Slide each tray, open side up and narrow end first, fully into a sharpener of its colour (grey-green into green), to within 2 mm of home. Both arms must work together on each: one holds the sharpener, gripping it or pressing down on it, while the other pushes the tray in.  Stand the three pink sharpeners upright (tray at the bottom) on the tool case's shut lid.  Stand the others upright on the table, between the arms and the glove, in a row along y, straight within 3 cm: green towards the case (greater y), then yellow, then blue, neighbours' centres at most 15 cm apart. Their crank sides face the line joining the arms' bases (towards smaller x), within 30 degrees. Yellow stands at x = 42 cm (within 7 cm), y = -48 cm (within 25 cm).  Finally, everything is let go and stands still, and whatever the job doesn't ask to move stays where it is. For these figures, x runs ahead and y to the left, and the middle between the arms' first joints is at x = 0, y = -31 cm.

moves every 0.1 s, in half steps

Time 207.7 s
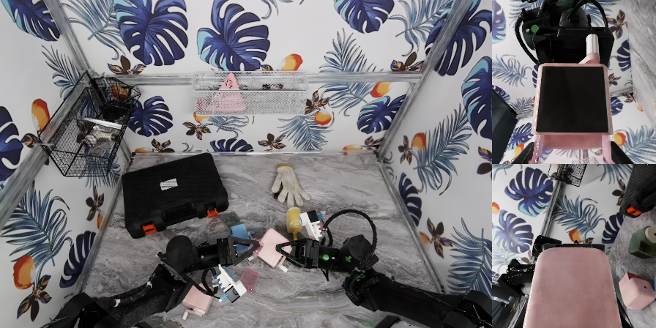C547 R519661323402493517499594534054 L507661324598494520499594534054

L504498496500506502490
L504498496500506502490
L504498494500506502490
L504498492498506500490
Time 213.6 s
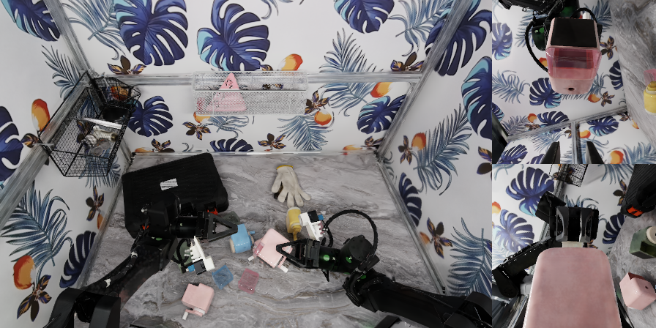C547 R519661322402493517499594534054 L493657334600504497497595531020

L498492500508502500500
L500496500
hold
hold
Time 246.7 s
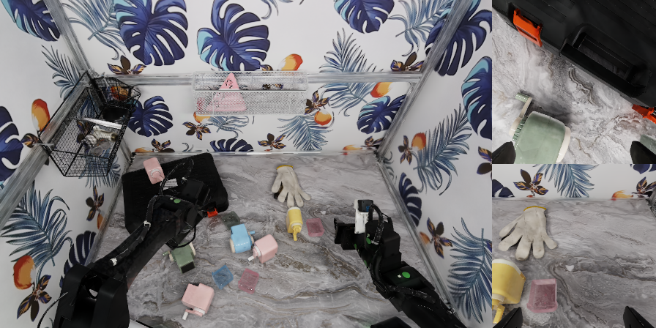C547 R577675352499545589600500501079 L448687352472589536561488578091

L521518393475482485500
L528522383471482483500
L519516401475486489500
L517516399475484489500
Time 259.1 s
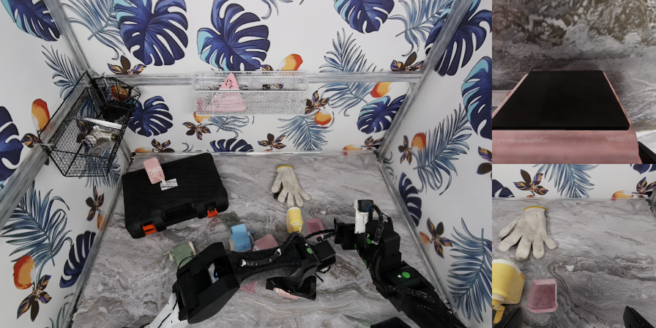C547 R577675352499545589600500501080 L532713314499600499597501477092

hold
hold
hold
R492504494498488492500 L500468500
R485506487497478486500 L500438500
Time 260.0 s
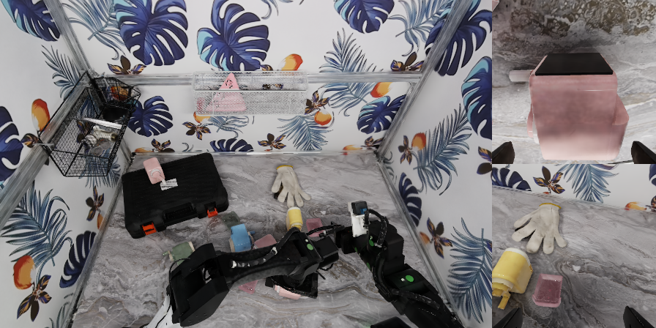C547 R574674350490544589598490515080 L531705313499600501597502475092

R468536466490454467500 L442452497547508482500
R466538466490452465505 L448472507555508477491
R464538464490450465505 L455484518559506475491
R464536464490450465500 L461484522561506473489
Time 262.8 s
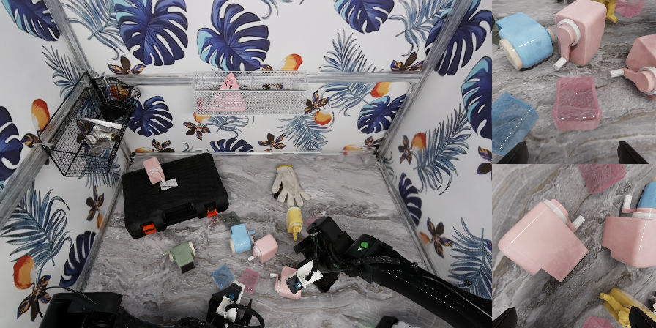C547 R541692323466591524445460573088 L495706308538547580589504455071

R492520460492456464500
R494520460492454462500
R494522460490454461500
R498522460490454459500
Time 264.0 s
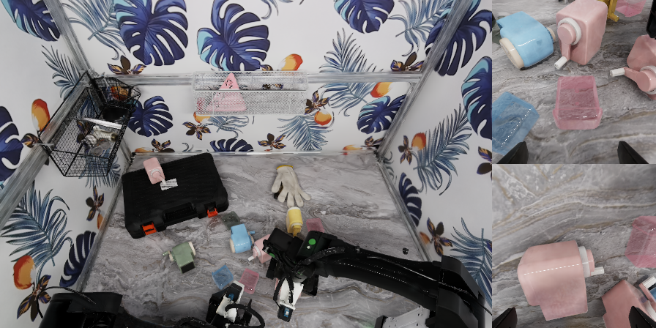C547 R530696315490599511407487534088 L494706308538547580590504456071

R516512469491476472500
R519510475491482476500
R523506479491488480500
R527504481491494482500
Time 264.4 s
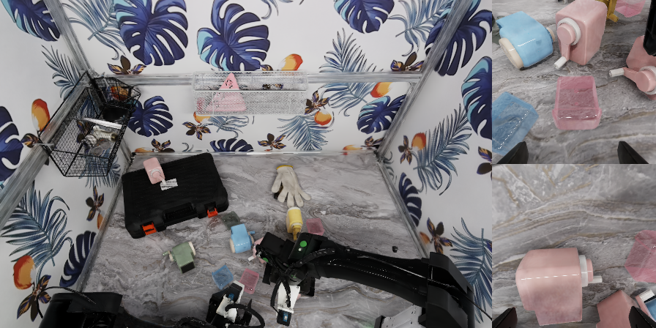C547 R529698314495599511404492526088 L495706308538547580590503456071

R527504481491496484500
R527504481491496484500
R527506481491496484500
R525504483493496486500
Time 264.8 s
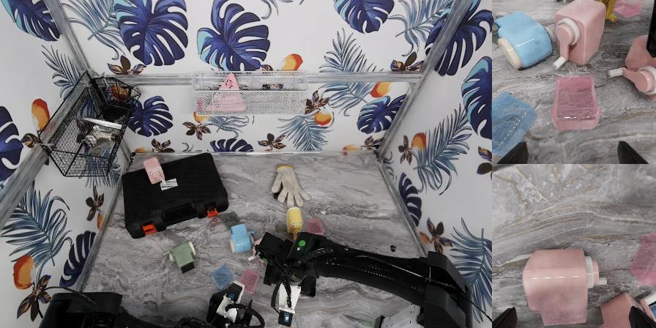C547 R530698313498600509403496525088 L495706308538547579589503455071

R519502487494498490500
R512500491496500494500
R506500494
hold
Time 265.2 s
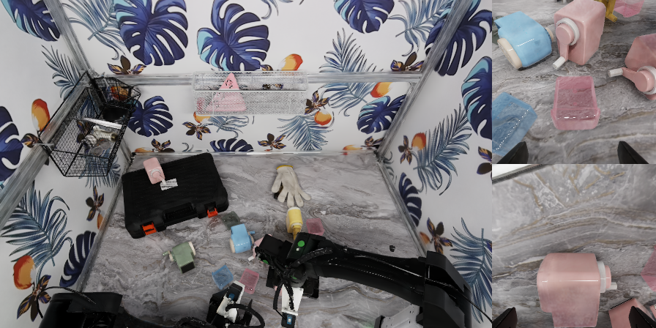C547 R532698311502600507403500524088 L495706308538547579589503455071

hold
hold
hold
R500526510506498502500 L509512516500496498500
R501546516510498502500 L519522529500494498500
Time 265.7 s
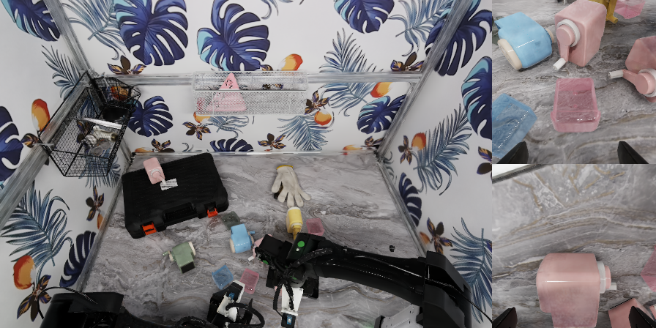C547 R532699312502600508403500524088 L495706309537547580590503457071

R503552516510498502500 L521526529
R501552514508498502500 L523522525
R495544516506498504500 L527512521500502494500
R495542514 L523512523
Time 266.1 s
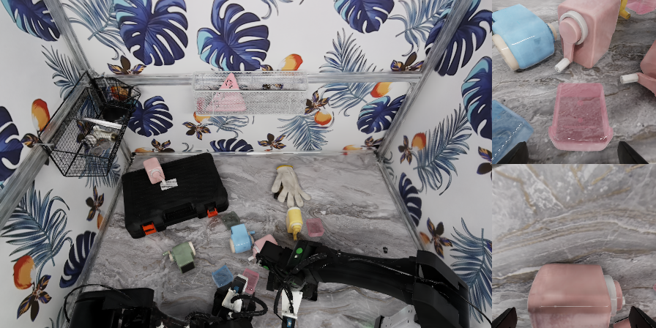C547 R532706312502599510403500523088 L497711314534548581591504459071

R497538512 L519512517
R500534510 L515510515
R502530510 L514510511
R504530508 L512512511
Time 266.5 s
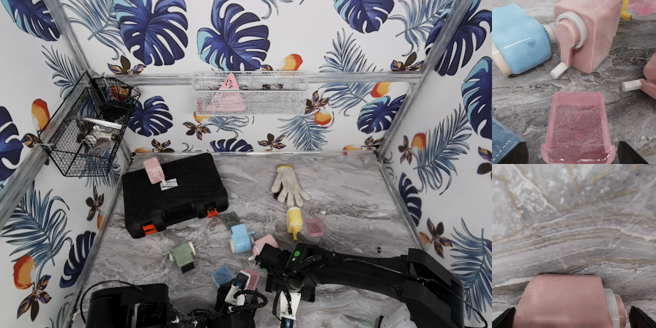C547 R532710313501599511403499522088 L499712317535547581591503459071

R504528508 L512514509
R506528506 L510514510
R506524506 L508512506
R506518506 L504508502
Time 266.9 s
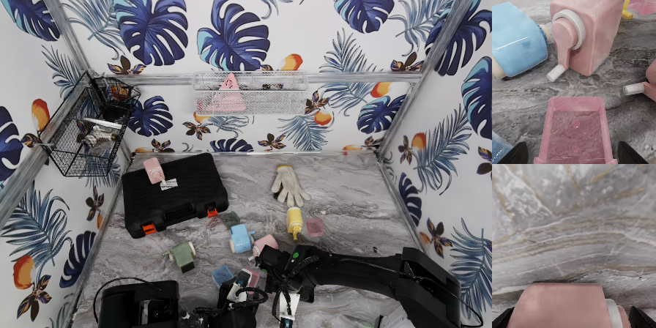C547 R532713313501599511402498522088 L500713319535547581591502459071

R506512506 L502506500
R508510504 L500508498
R508510504 L498508498
R508510502 L498510498
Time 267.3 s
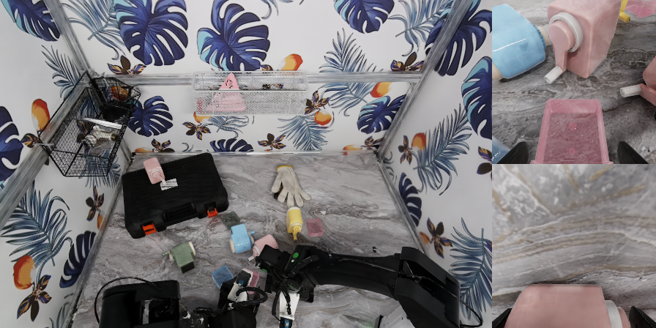C547 R532713314500599511403498522088 L501713319536547581591502458071

R508508502 L496508498
R504506500 L496506500
L498504500
L496504500
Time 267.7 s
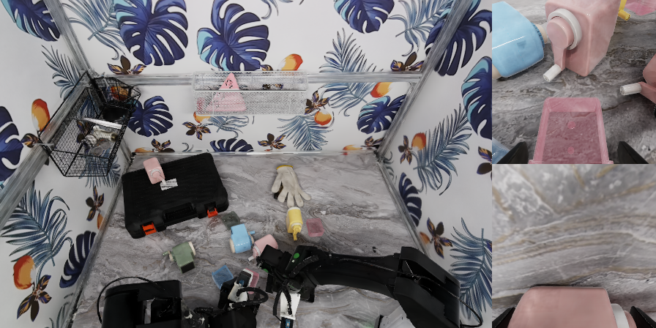C547 R532714314501599511403498522088 L501714319536547580591502458071

L496504500
L496502500
L496502500
L496502500
L496502500
L496502500
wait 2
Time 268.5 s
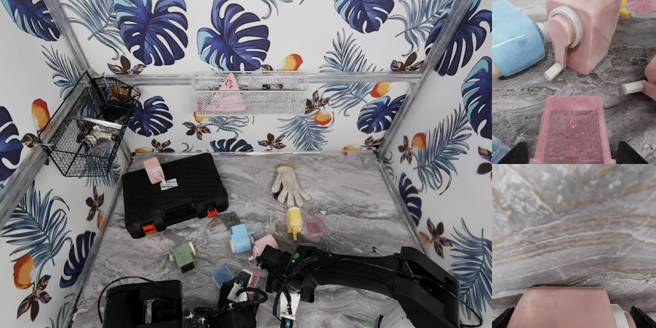C547 R532714314500599511403498522088 L501714319536547580591502458071

hold
hold
R502500500500500500460 L500500500500500500460
R502500500500500500460 L500500500500500500460
R500500500500500500460 L500500500500500500460
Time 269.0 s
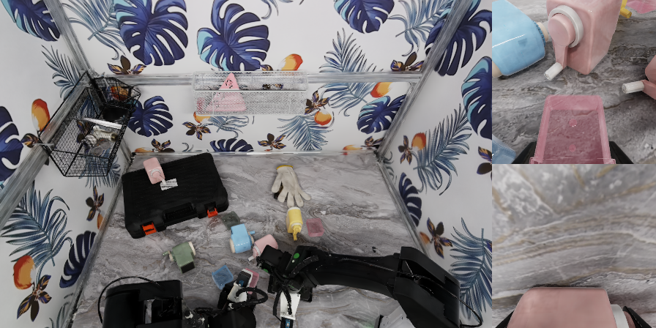C547 R532714314501599511403498522076 L500714319536547580591502458054

R500500500500500500460 L500500500500500500460
R500500500500500500460 L500500500500500500460
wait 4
R500470500
R500440500
R500430500
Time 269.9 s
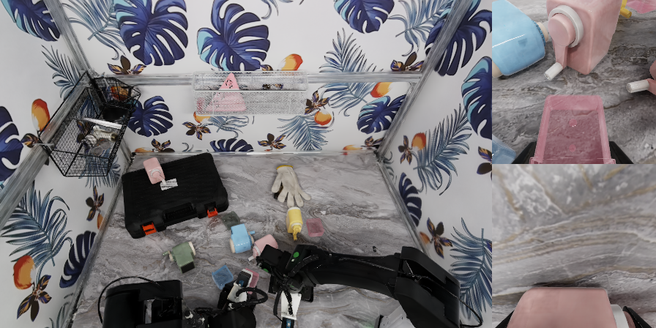C547 R533712313503599510403500522077 L500714319536547580591502458054

R498420508502516504490
R504420510500530506490
R509436512498544504490
R511450513496552506490
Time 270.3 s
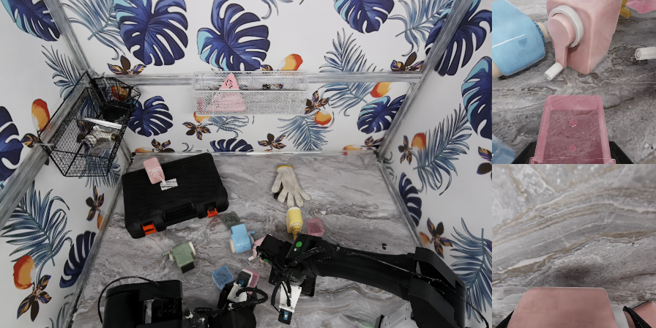C547 R534704316504599509406500534077 L500714319536547580591502458054

R510462510494556506490
R508466508494558508490
R504466510494560510490
R502470510494560510490
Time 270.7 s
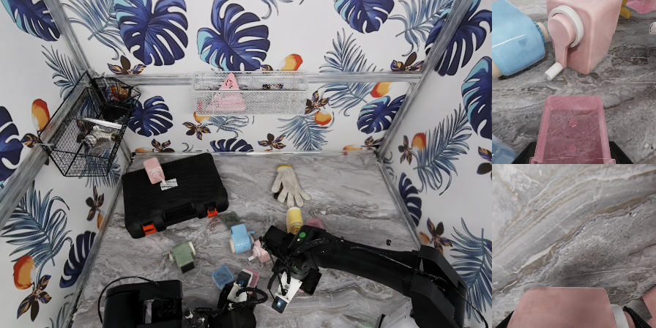C547 R537701317505600506419501558077 L500714319536547580591502458054

R502470510494560508490
R500470510494558508490
R500472510494558508490
R500476510492560508490
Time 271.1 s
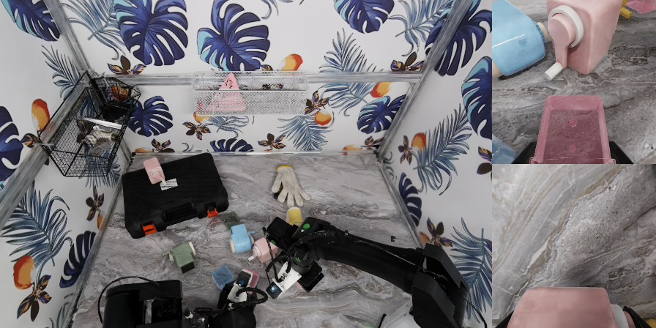C547 R538699319505600502438501578077 L500714319536547580591502458054

R502478510492560508490
R500476510492560508490
R499476512492560508490
R497474512492560508490
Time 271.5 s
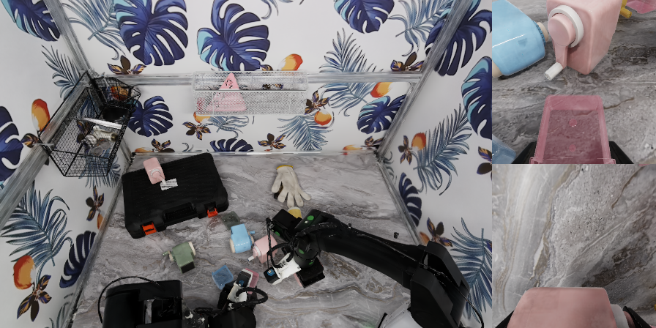C547 R541698321504600498462504593077 L500714319536547580591502458054

R497476512492560508490
R498476510492558508490
R498476510494556508490 L500470500
R496476510494554508490 L500440500
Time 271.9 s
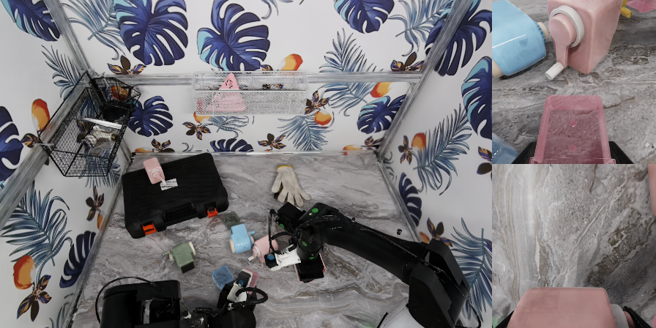C547 R542696323502600494488506599076 L500712319536547580591503458054

R494476508496544508490 L502432500
R494476510496546508490 L512434499507504512490
R493476512494550508490 L514450495515510531490
R495474516494556510490 L516464491522514543490
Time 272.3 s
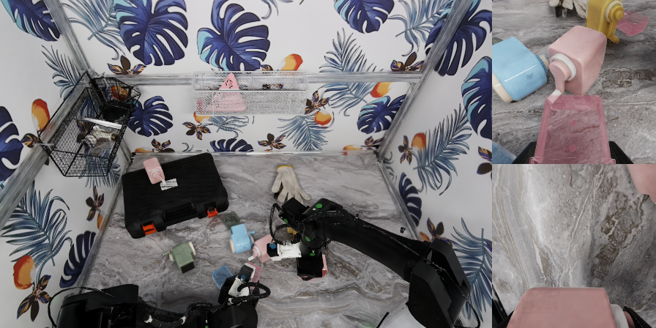C547 R544695324500600491511509599076 L502702319537545581589506456054

R495472516494558510490 L520466491528516545490
R495474514494558510490 L524468493532516546490
R495472514494558508490 L526468495534516546490
R495472516494558508490 L528468495534516546490
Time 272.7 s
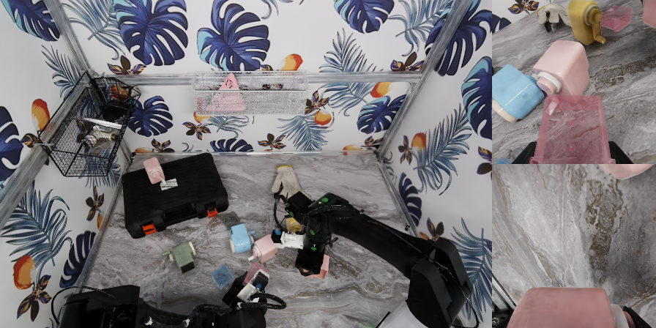C547 R545694326496599489534511593076 L506699317536543583582528450054

R495470516494560510490 L530466493536516544490
R495472516494560510490 L532464494536516542490
R495474516494560510490 L532464494536516542490
R495470518496560510490 L536458496536516538490
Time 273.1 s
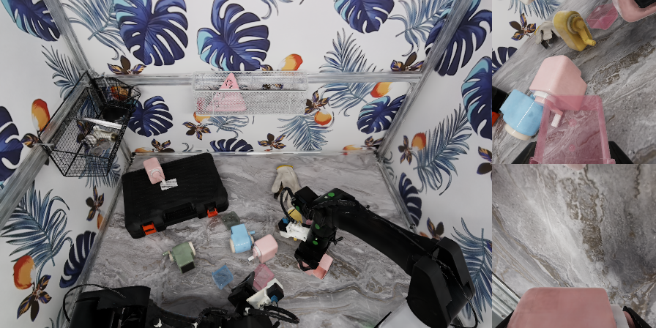C547 R547693328492599487561515578076 L510697315536538585564556448054

R493468520496560510490 L538456494536518536490
R493468520498560510490 L540454494534518536490
R493466520498558510490 L542454492534518536490
R491470516500542510490 L544454492534518536490
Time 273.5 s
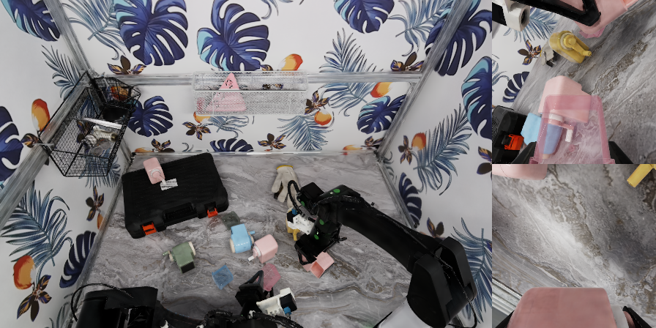C547 R548692330488598486580517558076 L515693314538532587545576452054

R489470512502528510490 L543456490534518536490
R486472509504514508490 L541456490534518536490
R486472507506508508490 L543456490534518534490
R486472509506506508490 L545454490534518534490
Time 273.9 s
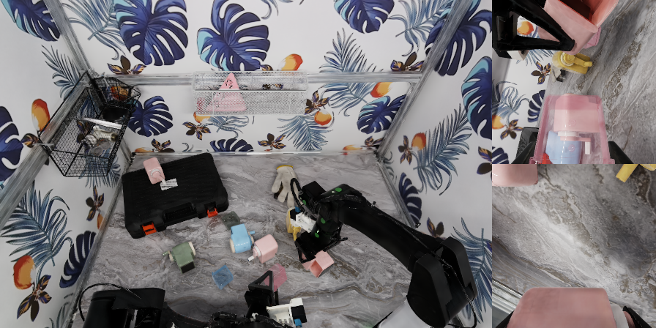C547 R548691330487598486584518552076 L520690313541527587522590462054

R486474509506506508490 L545454488534518534490
R488476507506504508490 L545454488534520534490
R492484504504502506490 L545454488534520534490
R496490500 L543456488531518532490
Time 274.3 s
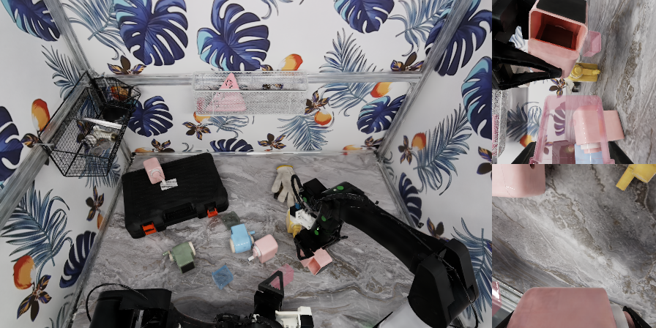C547 R547689331484598488584520550076 L524687312544522587499597476054

R498494500 L543460486527518525490
L539462486523516521490
L533470488516512511490
L531472487514512509490
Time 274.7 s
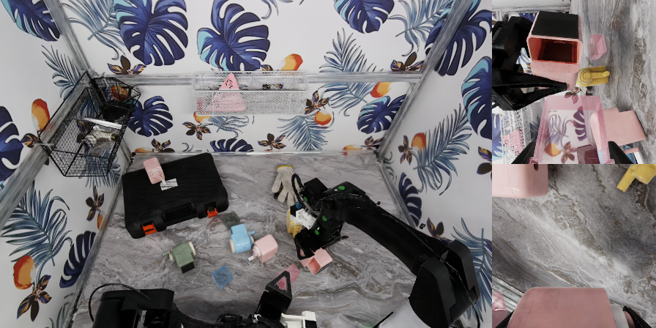C547 R547688331483598488584520550076 L527685312546520587485598486054

L533472486512514509490
L535470486514514511490
L537470484514514511490
L533472486510512504490
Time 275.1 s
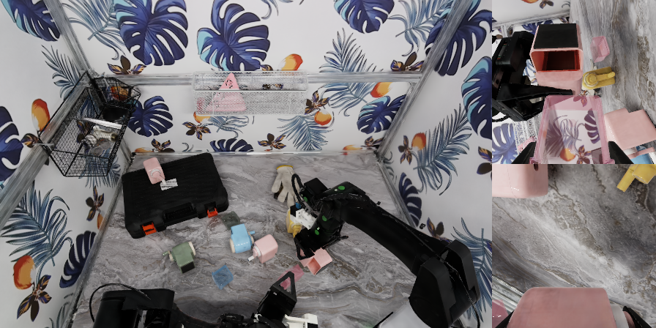C547 R547688331483598488584520550076 L529683311548518586475597493054

L527478487506510498490
L523482489502506494490
L520482491500506492490
L518484491498504492490
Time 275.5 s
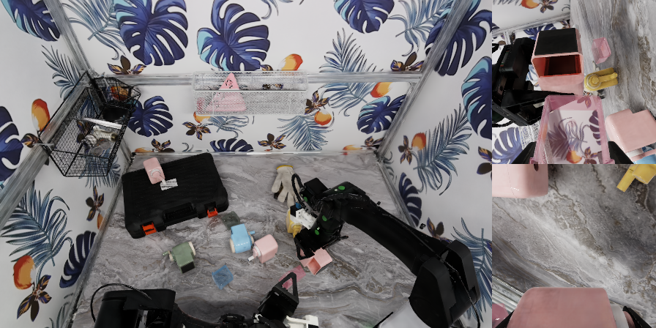C547 R547688331483598489584520550076 L530683311549518585471596497054

L518482491498504490490
L516484491498504490490
L510490494498502494490
L506496498
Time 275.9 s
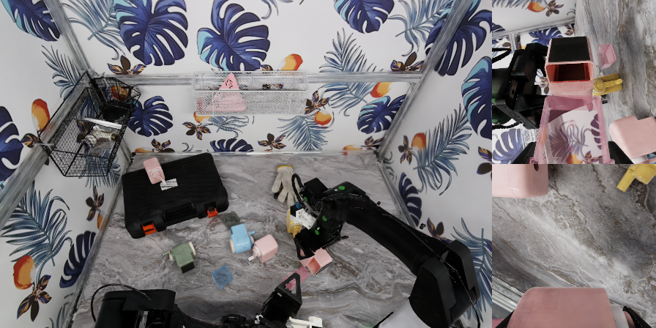C547 R547688331483598489584520550076 L532680310551516584475597497054

hold
hold
L498504500
L498504500
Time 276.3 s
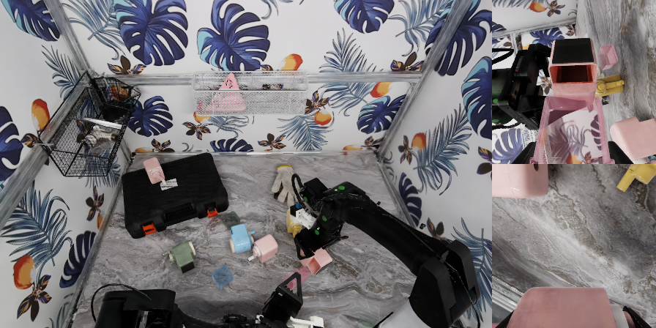C547 R547688331483598489584520550076 L532680309552516584476597497054

L498504500
L498504500
hold
hold
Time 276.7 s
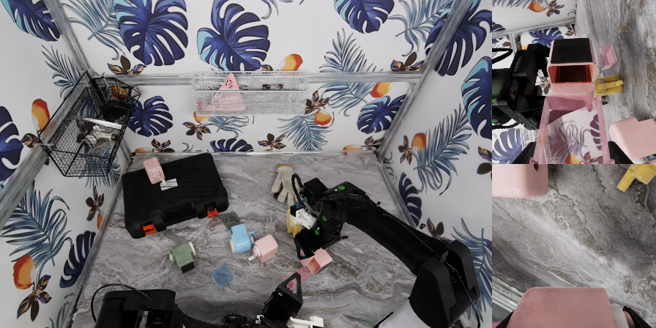C547 R547688331483598489584520550076 L532680309551516584475597496054

hold
hold
hold
L510502498502494492490
L520506497507488486490
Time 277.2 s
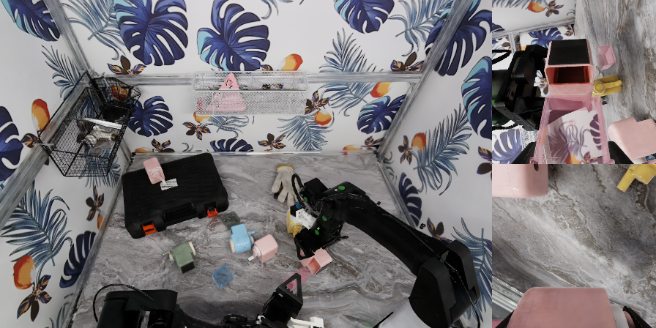C547 R547688331483598489584520550076 L533682309551516584475597496054

L528504497509482478490
L528494499509478472490
L514476503507482474490
L510470510505486478490
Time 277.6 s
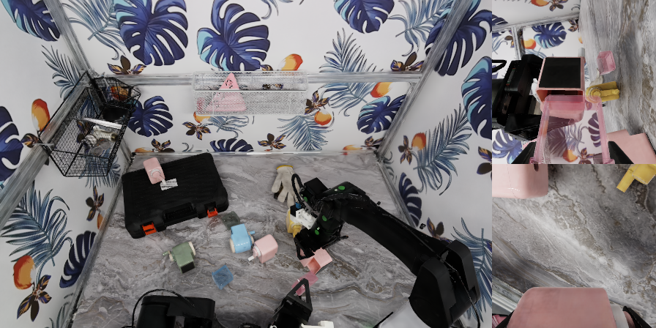C547 R547688331483598489584520550076 L538685308547510588482598498054

L507474514505490484490
L511484515504494490490
L511494513504496494490
L503494516
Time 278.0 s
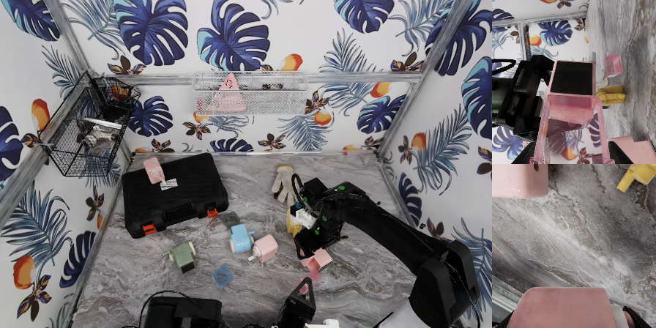C547 R547688331483598489584520550076 L540684308546507589486599499054

L501492520
L497490522
L497492522
L497494516
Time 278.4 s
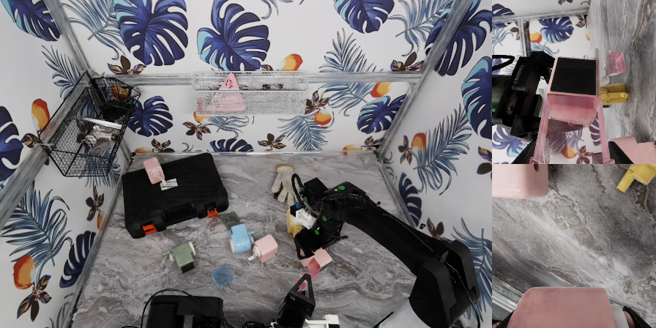C547 R547688331483598489584520550076 L540683310544506589487599499054

L500494510
L500494508
L498496506
L498496506
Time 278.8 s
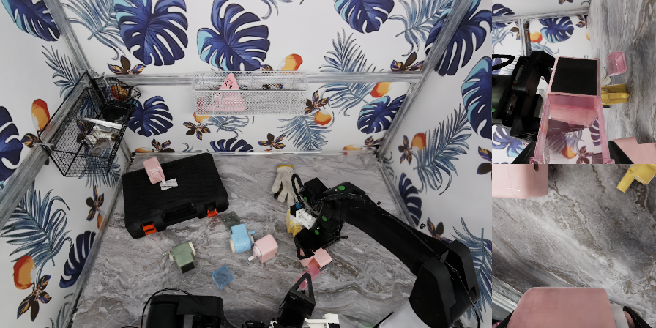C547 R547688331483598489584520550076 L540683311545506589488599499054

L498496508
L498496508
L498498506
hold
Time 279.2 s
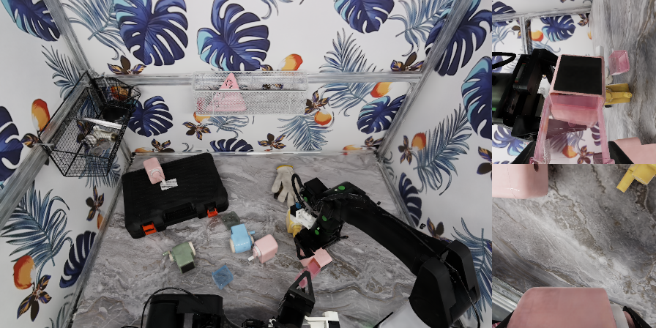C547 R547688331483598489584520550076 L540682312544505590488599500054

hold
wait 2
L494504506
L489504512
L489504516
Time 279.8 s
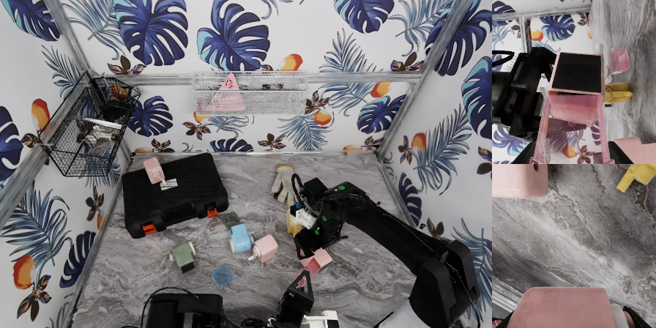C547 R547688331483598489584520550076 L539683313544505590488599500054

L489500517
L493496512
L494494508
L494494506
